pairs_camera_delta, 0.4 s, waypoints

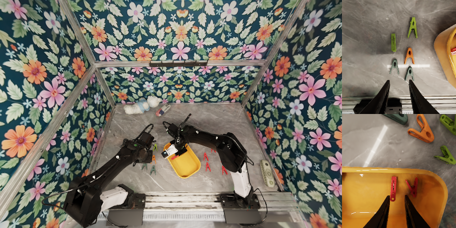R 28 252 890, -21 66 72, -55 -69 47, 30. L -150 268 819, 2 47 88, 100 0 -2, 37. Camera 904, -1 -63 -77

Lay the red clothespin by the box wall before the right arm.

R: position x=+0 y=+6 z=-4 rotation rx=-1.1 ry=+0.2 rz=-0.5 grip=-1 | L: position x=+0 y=+0 z=+0 rotation rx=+0.0 ry=+0.1 rz=+0.0 grip=+1
